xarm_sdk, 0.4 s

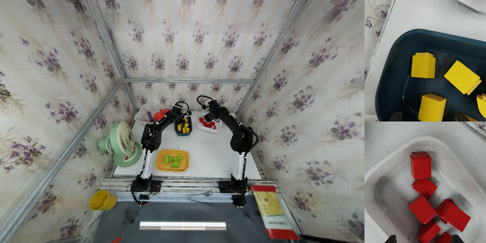R 516 -174 153, 54 6 -84, 49 -84 25, 43. L 525 55 125, 56 -36 -75, -82 -36 -44, 42. Camera -148 66 854, 66 -1 -75, 1 -100 2
right.set_servo_cartesian([516.4, -174.1, 152.6, 163.7, -28.6, 38.1])
right.set_gripper_position(406)
left.set_servo_cartesian([525.5, 55.1, 124.8, -149.8, -29.8, -82.4])
left.set_gripper_position(404)

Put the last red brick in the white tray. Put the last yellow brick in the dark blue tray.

right.set_servo_cartesian([516.3, -174.1, 152.5, 163.7, -28.6, 38.2])
right.set_gripper_position(404)
left.set_servo_cartesian([529.7, 59.3, 146.2, -146.6, -31.1, -84.0])
left.set_gripper_position(406)
